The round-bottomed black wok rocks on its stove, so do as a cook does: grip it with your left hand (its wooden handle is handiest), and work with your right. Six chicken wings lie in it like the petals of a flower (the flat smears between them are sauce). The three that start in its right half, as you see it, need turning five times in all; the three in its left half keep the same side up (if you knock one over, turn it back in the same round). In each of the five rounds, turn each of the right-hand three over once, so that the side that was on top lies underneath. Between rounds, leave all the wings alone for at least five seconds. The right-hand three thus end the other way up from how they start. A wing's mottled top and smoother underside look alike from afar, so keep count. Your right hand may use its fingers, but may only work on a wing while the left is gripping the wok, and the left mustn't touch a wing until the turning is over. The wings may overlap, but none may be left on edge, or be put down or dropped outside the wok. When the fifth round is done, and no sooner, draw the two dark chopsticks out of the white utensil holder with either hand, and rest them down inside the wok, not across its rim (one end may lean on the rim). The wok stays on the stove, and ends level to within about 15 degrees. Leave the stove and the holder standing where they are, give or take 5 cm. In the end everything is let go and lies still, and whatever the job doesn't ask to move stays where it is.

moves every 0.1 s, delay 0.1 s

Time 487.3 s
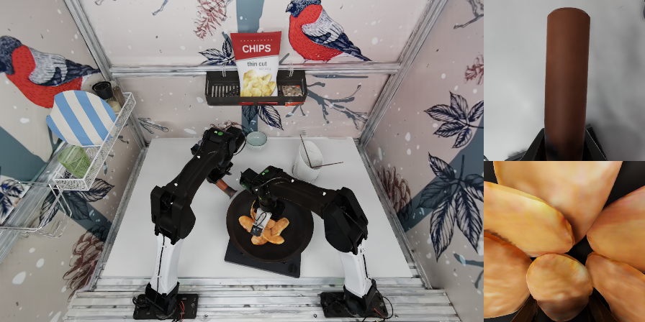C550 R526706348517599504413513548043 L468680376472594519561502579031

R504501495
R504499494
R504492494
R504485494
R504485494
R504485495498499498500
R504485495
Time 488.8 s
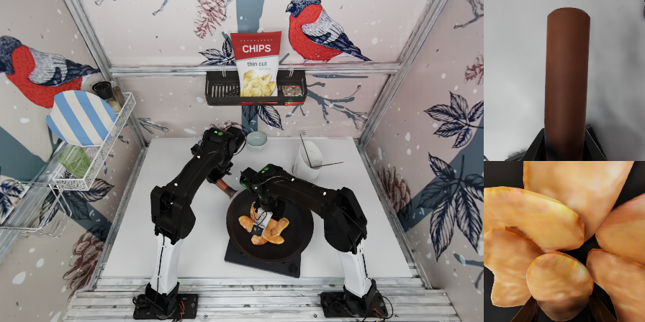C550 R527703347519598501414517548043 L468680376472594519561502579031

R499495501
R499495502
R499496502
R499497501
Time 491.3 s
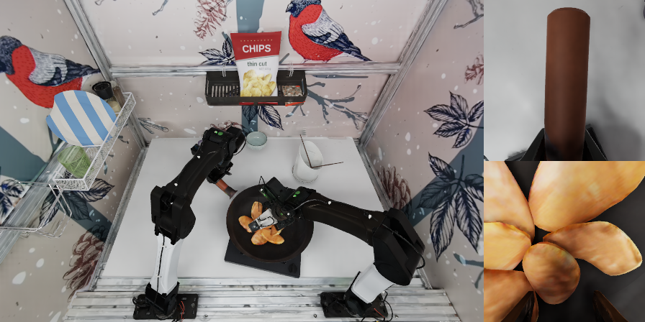C550 R526701348486593534450464579056 L468680376472594519561502579031

R502515506499504500500
R502509503499504500500
R500499499
R497491494489498494500
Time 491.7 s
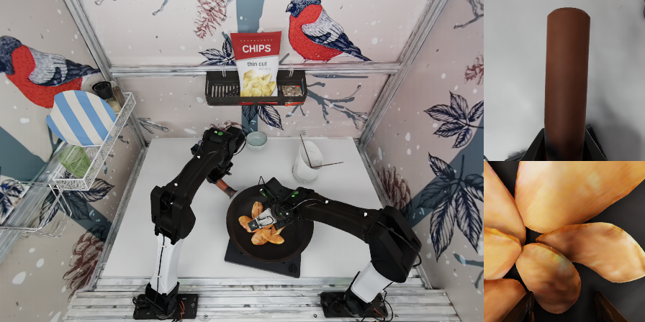C550 R526704349486593534452463580056 L468680376472594519561502579031

R494486491480493488500
R494487491482493489500
R502494487486495492500
R511501481490496494500
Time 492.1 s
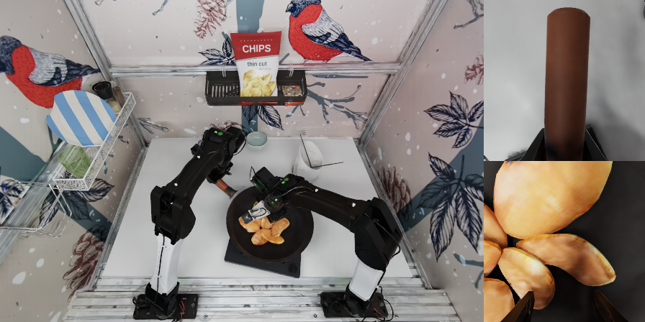C550 R522700351490596525449474582056 L468680376472594519561502579031

R509501485493497496500
R503499491496497498500
R502498494497497499500
R501498496498498499500
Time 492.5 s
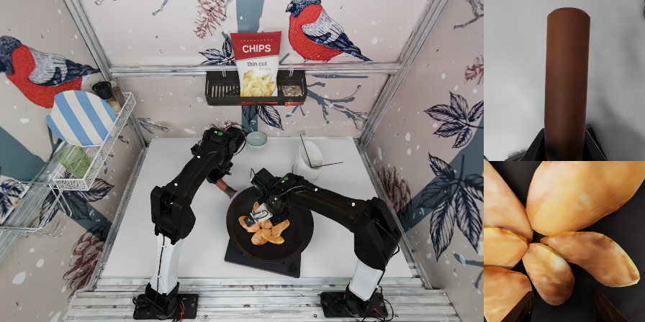C550 R525700348494598519447481583056 L468680376472594519561502579031

R499497498
R498497500
R498498501
R498499501
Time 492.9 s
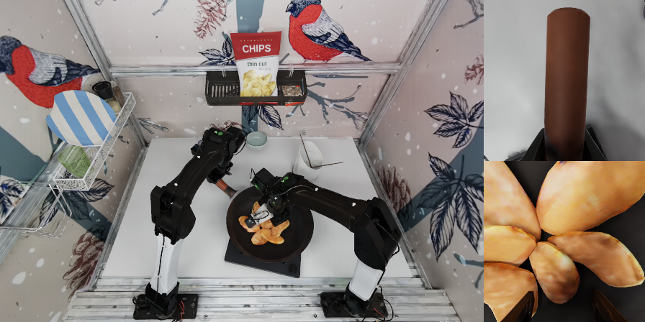C550 R525700347495598517446483582056 L468680376472594519561502579031

hold
hold
hold
hold
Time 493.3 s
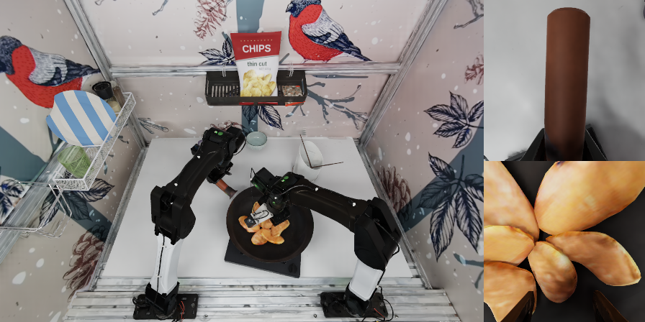C550 R525700347495598517446482582056 L468680376472594519561502579031

hold
R499502500498497500495
R498504499496493500495
R497505497494490500492
R498505496493489500494
R500503497495492500500
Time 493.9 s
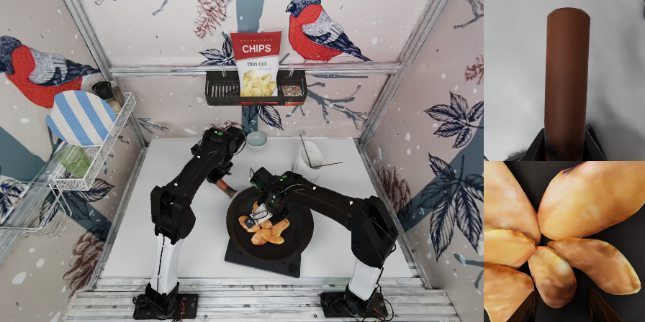C550 R523701347493599514441485579048 L468680376472594519561502579031

R501502497496495500500
R502501497498497500500
R502501498
R502501499
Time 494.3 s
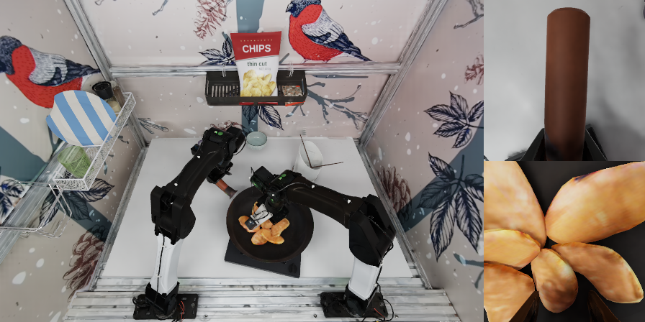C550 R523701346493599511437487577046 L468680376472594519561502579031

R502501499
R502501499
R502501499
hold
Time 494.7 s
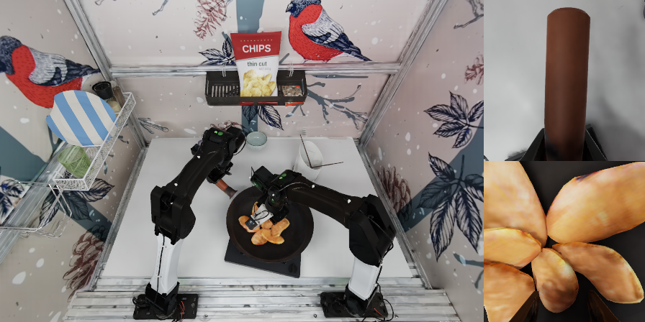C550 R523701346492599510436487576046 L468680376472594519561502579031

hold
R501504499
R502507500
R502508500
R501508500
R500509502
R500511503
R500514503
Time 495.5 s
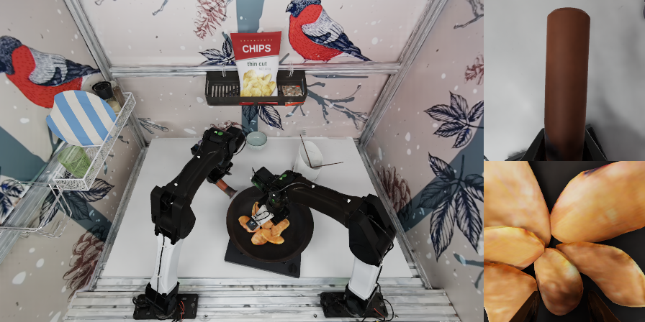C550 R524702346493599510436488576046 L468680376472594519561502579031

R500515504
R499515504
R499514504
R499511503
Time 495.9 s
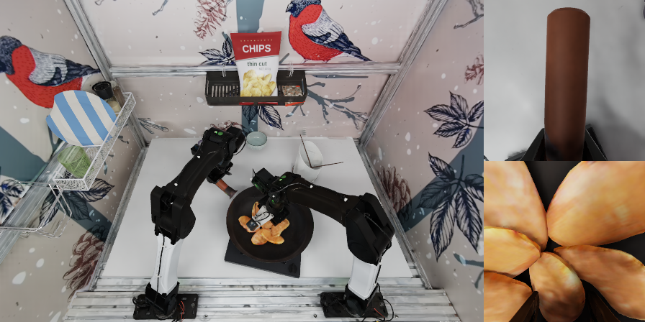C550 R524705347493599509436488576046 L468680376472594519561502579031

R500511502
R500510501
R500510501
R500510501
R500510501
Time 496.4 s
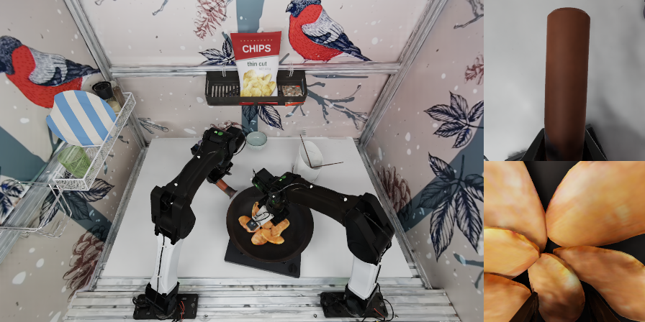C550 R524706347493599509436488576046 L468680376472594519561502579031

R500509501
R501508501
R501508501
R500508501
R500508501
R501508501
R501508501
R500508501
R500508501
R501508501
R501508501
R501507500496501496494
R501506499492502493494
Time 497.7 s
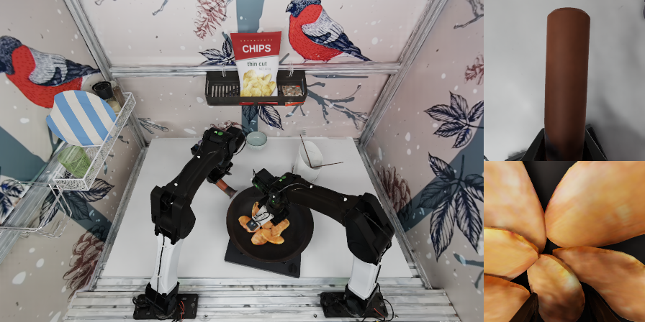C550 R524706347493599509436488576045 L468680376472594519561502579031

R502507499490503492489
R502507499491504492491
R503507498492504493488
R504508497491504492489
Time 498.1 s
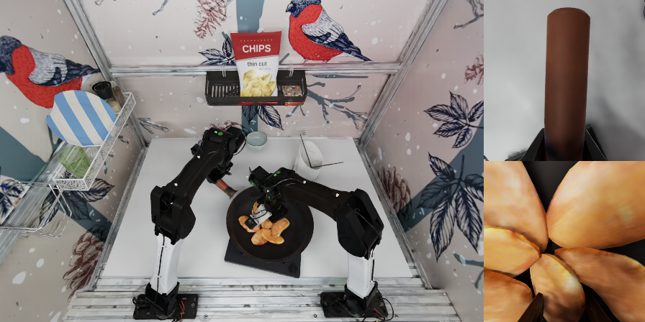C550 R524706347499600501436498577035 L468680376472594519561502579031

R505509496493504494488
R507511494494504495488
R507510494496503496488
R506509494497503496488
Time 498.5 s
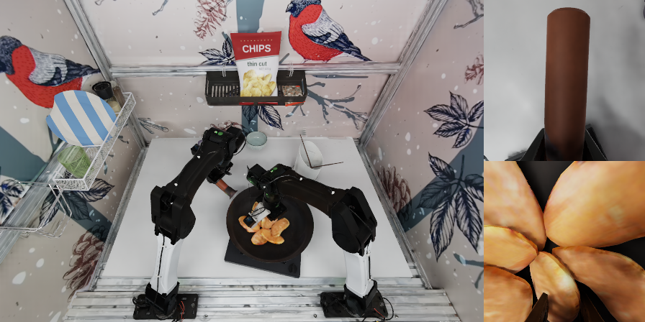C550 R524705347501600498437503578026 L468680376472594519561502579031

R505505493497503496488
R505501492497503496488
R505494490497502496488
R504487488497502496489
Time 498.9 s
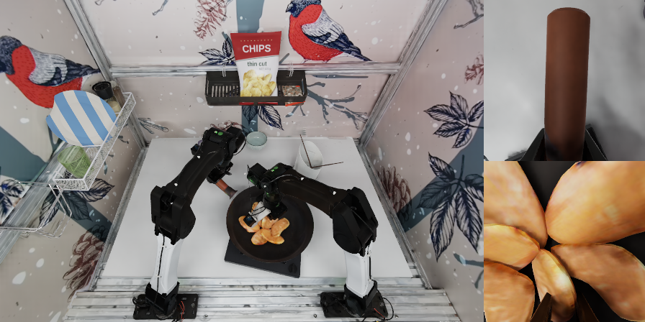C550 R524704347501600497438503578020 L468680376472594519561502579031

R505488489497502496490
R505492491498502496491
R504494492499501496492
R504494492499501497495
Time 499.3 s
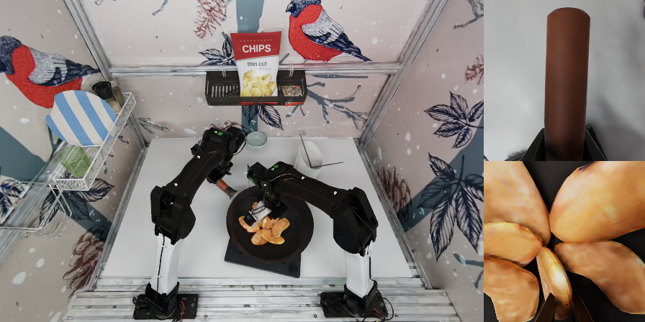C550 R524702346501600496439504579014 L468680376472594519561502579031

R504494492499501497495
R504494492499501497504
R504494493499501497500
R504494493498500497500
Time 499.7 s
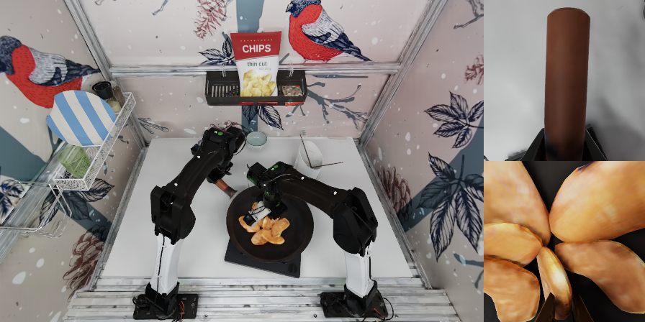C550 R524702346502600496439504579014 L468680376472594519561502579031

R504495494
R503496495
R502498497499500499504
R502499498
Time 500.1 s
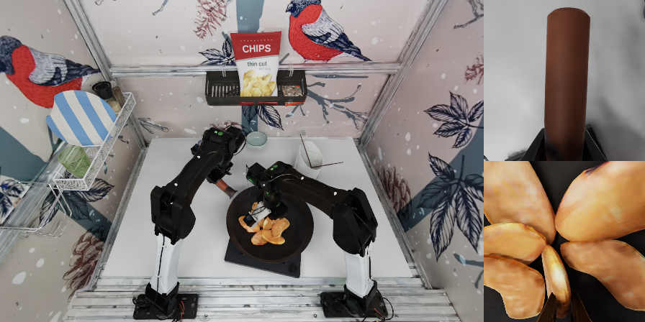C550 R525701345504600495440506580012 L468680376472594519561502579031

R501499499
hold
hold
R500496500508496507500
R499494500515493513500
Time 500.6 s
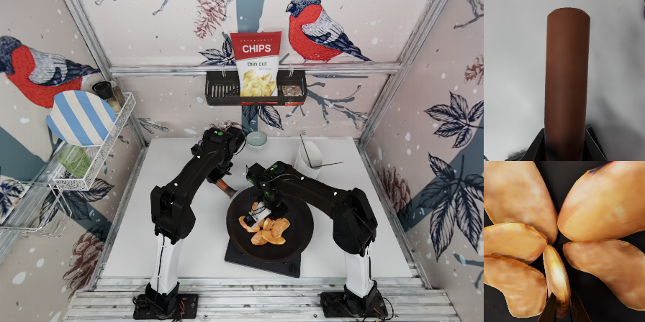C550 R525701345505600495440507580011 L468680376472594519561502579031

R497491502524490520500
R492489509531488524500
R487489517537486527504
R482486523541486528500
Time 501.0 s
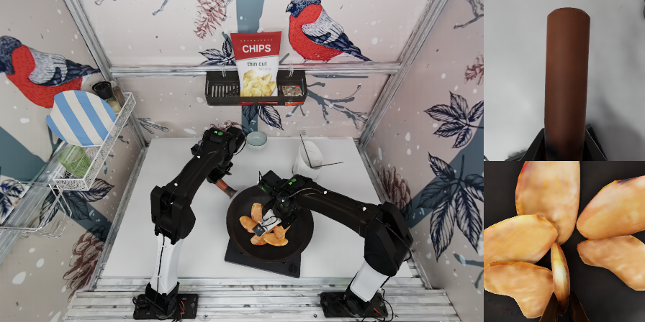C550 R529699340489599512435483574009 L468680376472594519561502579031

R478482528543486528500
R476478532545487528500
R476479533545489526504
R476479533544491525500
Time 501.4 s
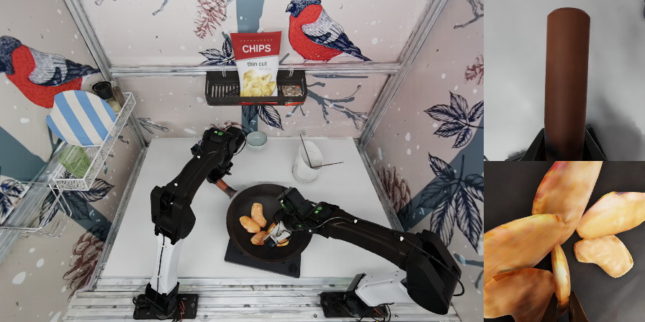C550 R530700339465585538434449554008 L468680376472594519561502579031

R478484534537493521500
R481489534529495517500
R486491531521497513500
R490494526515499509500
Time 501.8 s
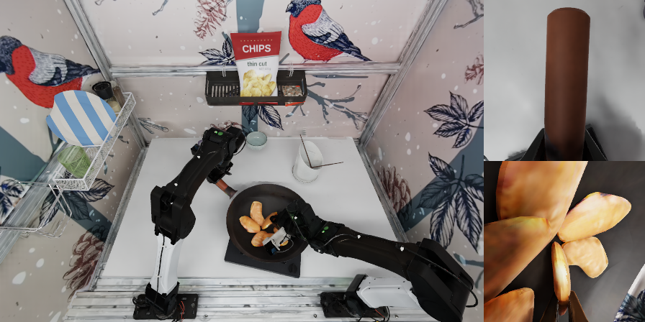C550 R526701343450567555439428533008 L468680376472594519561502579031

R495493519511500506514
R498492514508501504510
R500492511507502504506
R499484511509502506500
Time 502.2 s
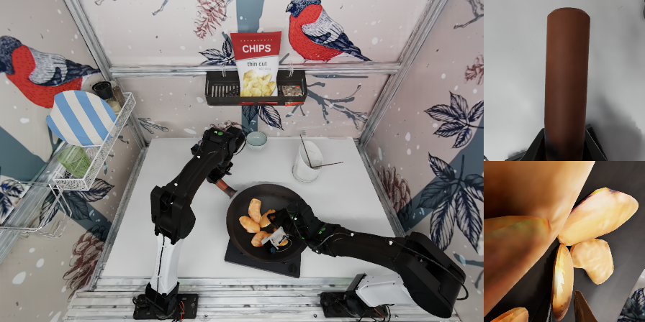C550 R524703346447563556441425528019 L468680376472594519561502579031

R503485507509502506500
R507487503509502506500
R507483500506503504506
R505482499503504501506
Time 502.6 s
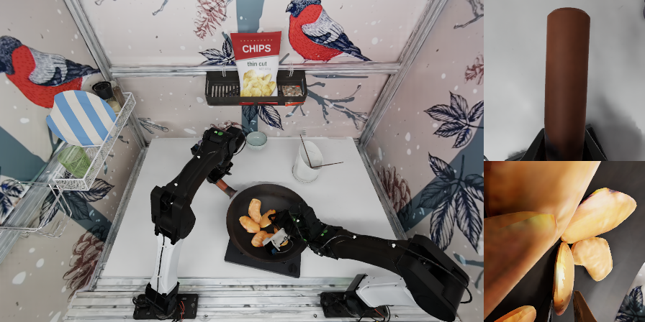C550 R526703345446561558442423527019 L468680376472594519561502579031

R504481500493504493528
R503478502485504487525
R505477500477505480513
R509483494471505474500
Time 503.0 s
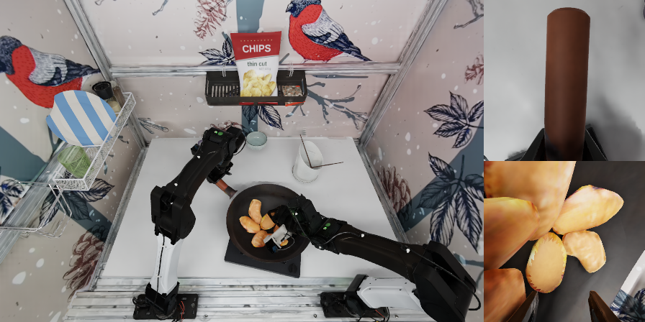C550 R527698344451568554437429533048 L468680376472594519561502579031

R515494485466505470500
R520501478463505468500
R523511474462505467500
R523516475463505467500
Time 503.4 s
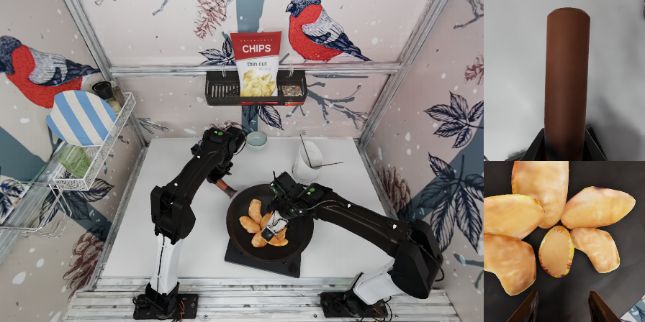C550 R527691343475592530424463553048 L468680376472594519561502579031

R519518479466505469500
R515517483469504472500
R510510488480503482500
R506503492490503492500
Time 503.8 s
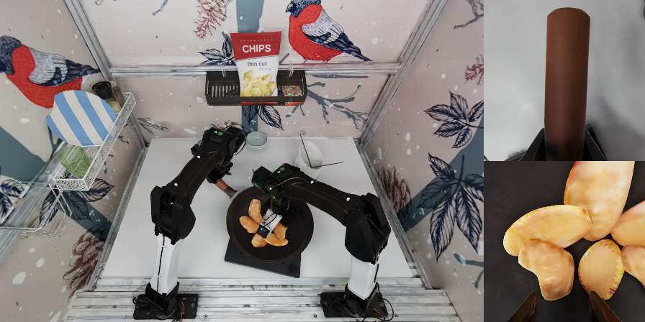C550 R532697338510599494421512561048 L468680376472594519561502579031

R503498495497502498500
R497497501
R494498504502501504500
R492499506502501504500
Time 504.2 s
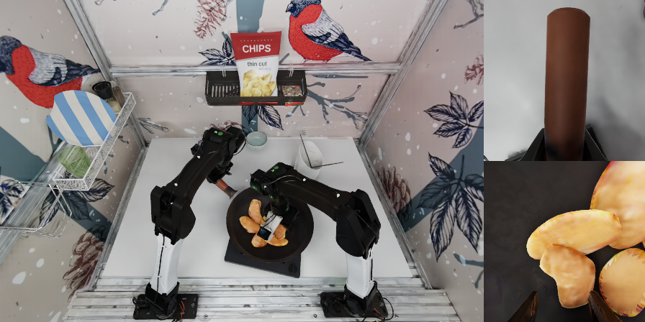C550 R536697335521596482424527560048 L468680376472594519561502579031

R492499507503501504500
R492499507503501504500
R494501505502501503500
R496501504
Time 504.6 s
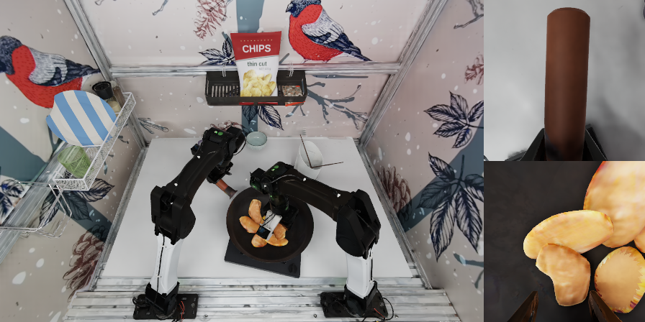C550 R534697335519597483424525560048 L468680376472594519561502579031

R498501503
R499500502
hold
hold
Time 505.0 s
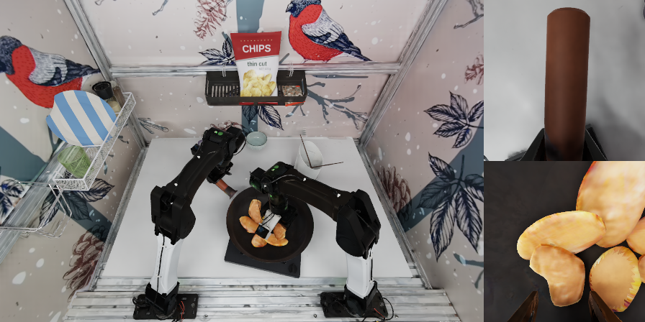C550 R533697336517597484424523561048 L468680376472594519561502579031

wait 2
R501503498498497500500
R500505497495494500500
R500507495493491500500
R500509494491489500500
R502509494492490499500
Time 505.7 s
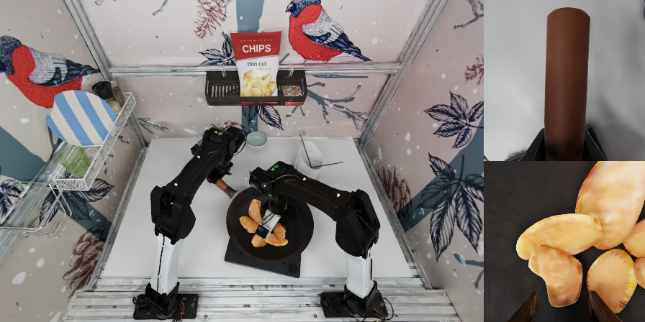C550 R533697336516597484422522559048 L468680376472594519561502579031

R503507494494493499500
R504504495495495498500
R504503495496497498500
R504503495496497498500
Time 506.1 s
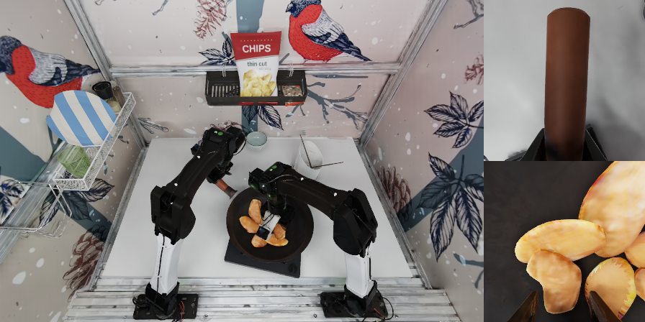C550 R532699336516597481418523553048 L468680376472594519561502579031

R504503495496498498500
R504503496497498498500
R504503497498499498500
R503502498
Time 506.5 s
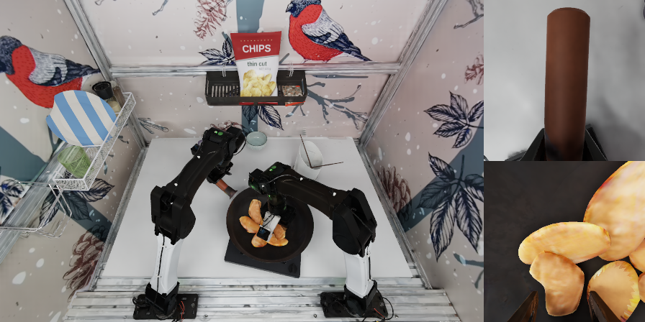C550 R532699335517596480418525551048 L468680376472594519561502579031

R502502499
R502502499
R502502499
R502501499
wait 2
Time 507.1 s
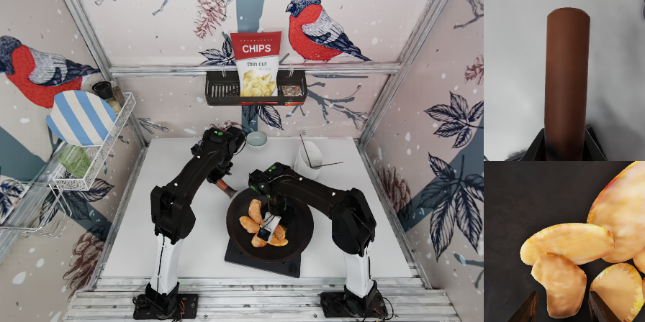C550 R533699334518596479418526550048 L468680376472594519561502579031

hold
hold
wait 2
R500502501500500500496
R501504501
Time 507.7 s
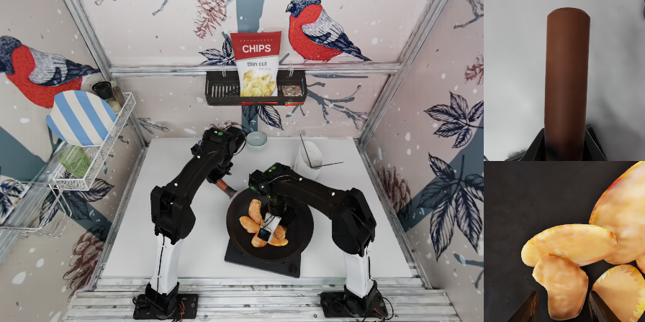C550 R533700334518596478418527550047 L468680376472594519561502579031

R502507501
R503510501
R502511503
R500511504502500502500
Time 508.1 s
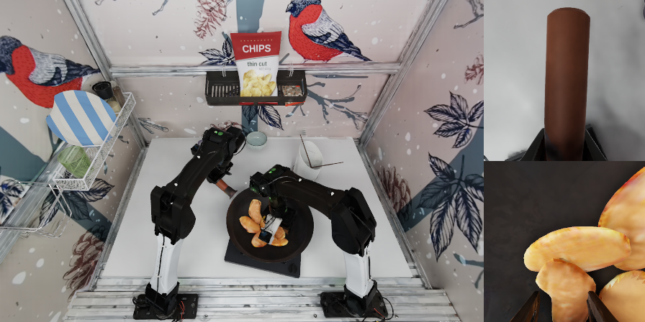C550 R535702333520595476418529550045 L468680376472594519561502579031

R501511504502500502500
R502511503
R505510502
R506508501
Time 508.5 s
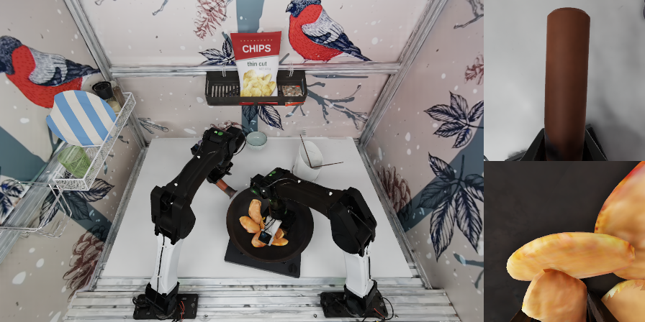C550 R534705334517596478418527551045 L468680376472594519561502579031

R506508501
R506508501
R506508501
R506508501
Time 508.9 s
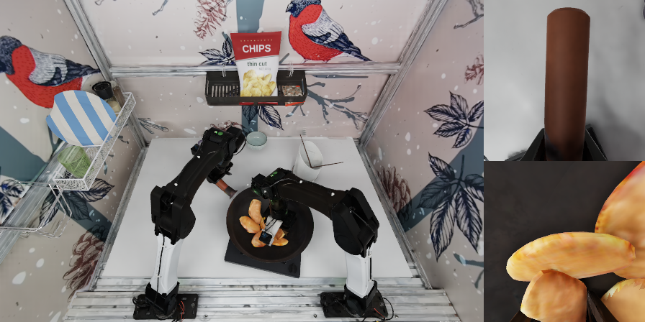C550 R534705334516596478418525551045 L468680376472594519561502579031

R506508501
R506508501
R506508501
R506508501
R506508501
R506508501
R506508501
R506508501
R506508501
R504506501503498503494
R503505502506498508494
R502505503509497514488
R500506505510497516491
R498507506511496517488
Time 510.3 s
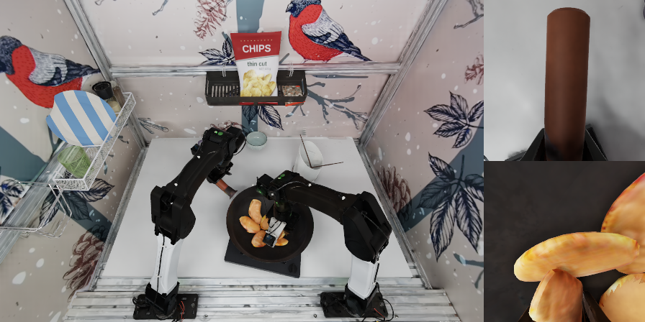C550 R535705333509598483416517551035 L468680376472594519561502579031

R496508507511496517492
R496509508509497513488
R496509507506497508488
R496507507504498504489
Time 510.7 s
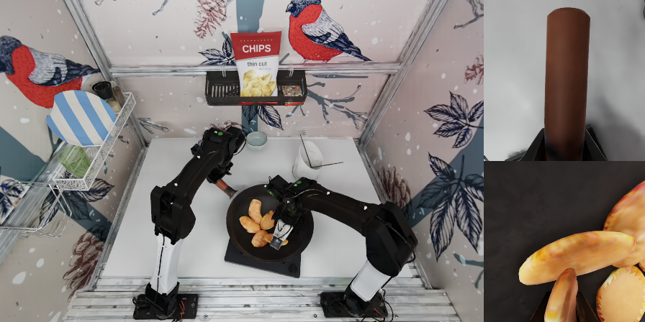C550 R536704333491599493413496549020 L468680376472594519561502579031

R496505507503499502490
R496505507503499501494
R497506506503500501494
R495500506502500501494
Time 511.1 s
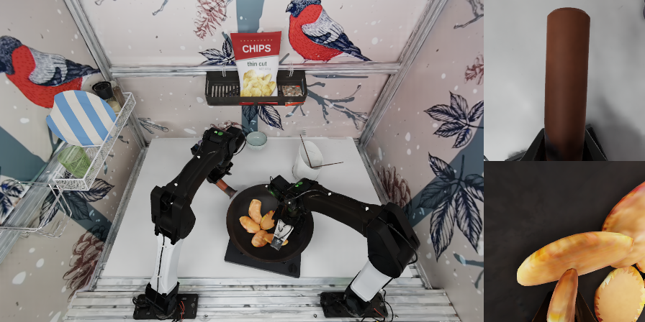C550 R535705333490599494413494548018 L468680376472594519561502579031

R494494507502500501504
R490485507
R487476507
R488478507503500501500
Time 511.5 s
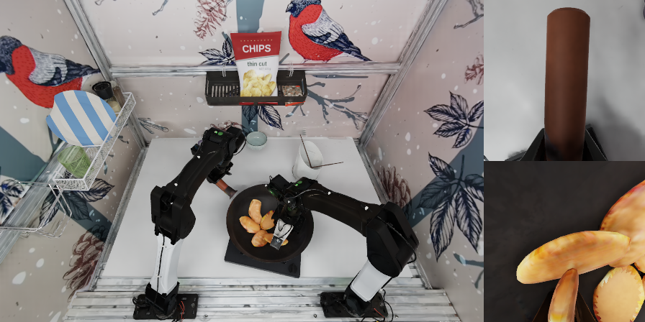C550 R535703334490599493413495548017 L468680376472594519561502579031

R491485505
R495494501
R495496502
R493495503
